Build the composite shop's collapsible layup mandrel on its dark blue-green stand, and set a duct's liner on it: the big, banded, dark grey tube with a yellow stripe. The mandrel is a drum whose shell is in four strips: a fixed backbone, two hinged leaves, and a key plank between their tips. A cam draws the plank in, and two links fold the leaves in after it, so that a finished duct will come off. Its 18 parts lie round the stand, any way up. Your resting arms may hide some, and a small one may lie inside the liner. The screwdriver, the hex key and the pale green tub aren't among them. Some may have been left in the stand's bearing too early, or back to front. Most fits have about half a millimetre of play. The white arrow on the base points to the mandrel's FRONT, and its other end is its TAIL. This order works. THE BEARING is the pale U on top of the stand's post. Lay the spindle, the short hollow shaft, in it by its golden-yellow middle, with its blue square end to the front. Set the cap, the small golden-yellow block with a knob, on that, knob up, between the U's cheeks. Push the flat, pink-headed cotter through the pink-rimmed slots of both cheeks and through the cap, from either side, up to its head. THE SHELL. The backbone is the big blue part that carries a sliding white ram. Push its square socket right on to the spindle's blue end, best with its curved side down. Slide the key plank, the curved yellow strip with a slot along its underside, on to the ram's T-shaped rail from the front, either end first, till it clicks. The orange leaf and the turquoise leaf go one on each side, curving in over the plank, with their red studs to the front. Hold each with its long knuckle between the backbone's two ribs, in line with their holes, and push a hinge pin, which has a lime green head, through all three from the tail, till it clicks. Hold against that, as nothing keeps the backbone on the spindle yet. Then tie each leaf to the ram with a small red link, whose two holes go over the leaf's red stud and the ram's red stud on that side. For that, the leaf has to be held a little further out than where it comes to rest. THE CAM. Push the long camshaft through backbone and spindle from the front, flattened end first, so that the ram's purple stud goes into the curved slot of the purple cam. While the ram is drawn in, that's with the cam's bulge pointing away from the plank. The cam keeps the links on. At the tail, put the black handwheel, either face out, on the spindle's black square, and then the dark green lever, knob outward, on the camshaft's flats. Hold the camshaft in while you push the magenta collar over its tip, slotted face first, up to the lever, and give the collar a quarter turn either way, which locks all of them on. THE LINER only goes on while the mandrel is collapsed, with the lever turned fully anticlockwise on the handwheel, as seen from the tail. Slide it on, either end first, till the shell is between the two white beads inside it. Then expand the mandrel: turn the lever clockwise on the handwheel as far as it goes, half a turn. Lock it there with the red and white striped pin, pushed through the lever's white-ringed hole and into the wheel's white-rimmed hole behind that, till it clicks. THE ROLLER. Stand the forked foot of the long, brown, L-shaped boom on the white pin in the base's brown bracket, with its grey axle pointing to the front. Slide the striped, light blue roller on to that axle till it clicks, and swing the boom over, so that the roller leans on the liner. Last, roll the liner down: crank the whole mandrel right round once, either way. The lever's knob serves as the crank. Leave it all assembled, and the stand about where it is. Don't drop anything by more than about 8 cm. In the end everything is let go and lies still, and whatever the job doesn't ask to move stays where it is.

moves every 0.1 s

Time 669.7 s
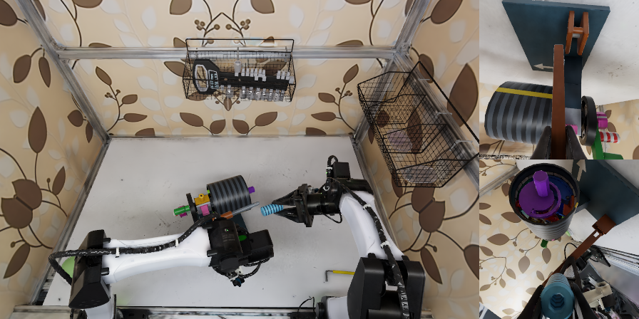C552 R521674339409539513523575438026 L484686326482576562407509463012

L486510499500502512490
L485508499500502511490
L485505499500502511490
L485504499500502511490
L485502499500501510490
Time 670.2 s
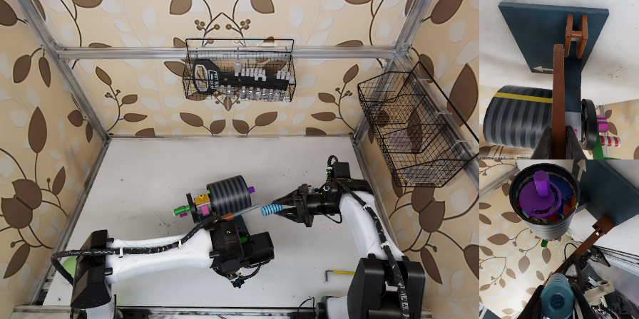C552 R521674339409539513523575438026 L484688325482576563407508464012

L485502499500501510490
L486502499500501510490
L488502499499501508490
L492502499499501506490
L495501499499500503490
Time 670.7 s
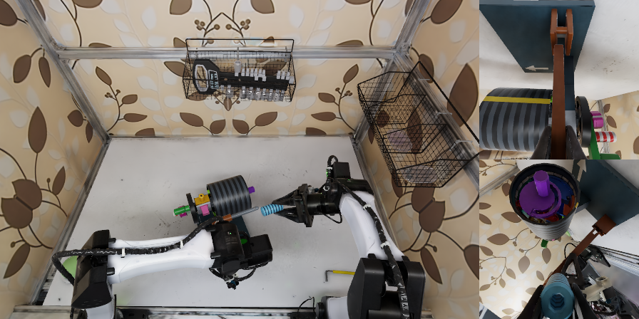C552 R521674339409539513523575438026 L480689325477574563406500465012

L497500500
hold
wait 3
L501501500499500499490
L501501500497500499490
L501502500
